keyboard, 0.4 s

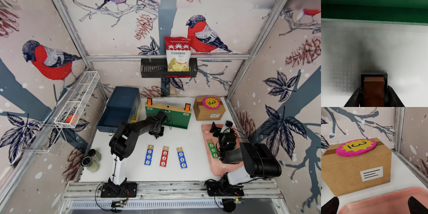R 409 772 482, 19 15 97, 97 9 -21, 96. L -30 881 479, 4 97 25, 99 0 -16, 34. Camera 899, -1 77 64, 100 1 0

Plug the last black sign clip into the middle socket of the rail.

L> d7 r66 w19 i12 q1 l2 x11
